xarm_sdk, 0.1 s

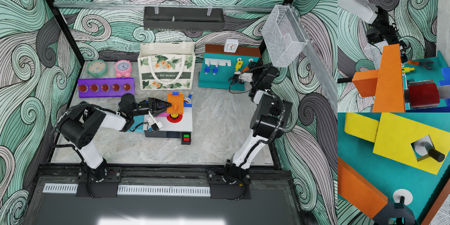R 526 -460 216, 98 -7 -19, 20 30 93, 27. L 272 -12 207, 15 -99 3, 18 0 -98, 16. Camera -194 -12 931, 51 0 -86, 1 -100 1
right.set_servo_cartesian([525.8, -460.4, 216.4, 101.2, 17.9, 89.7])
right.set_gripper_position(244)
left.set_servo_cartesian([272.3, -12.0, 207.3, -88.2, 10.1, -170.8])
left.set_gripper_position(147)

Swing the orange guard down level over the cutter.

right.set_servo_cartesian([537.2, -463.6, 212.1, 102.2, 17.6, 89.2])
right.set_gripper_position(0)
left.set_servo_cartesian([272.4, -11.8, 207.3, -88.2, 10.1, -170.8])
left.set_gripper_position(139)
